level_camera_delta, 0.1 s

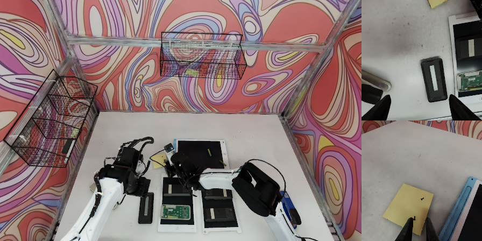R -40 851 493, -52 53 67, 80 2 60, 19. L -156 769 321, 4 97 25, 99 0 -16, 74. Camera 894, 2 75 66, 100 -3 0

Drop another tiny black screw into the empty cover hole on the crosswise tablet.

R483506503506494506499 L497508501498498501501
